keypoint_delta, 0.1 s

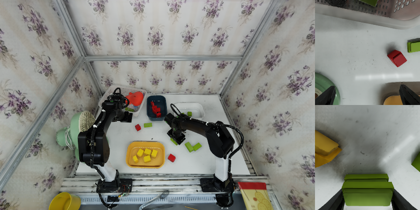R 137 861 399, 2 100 -1, 69 -2 -73, 63. L -227 749 489, 1 97 26, 100 0 -4, 89. Camera 889, 1 77 64, 100 -1 0

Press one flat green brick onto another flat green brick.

R500493501522497474466502534 L500500500500500500500500500
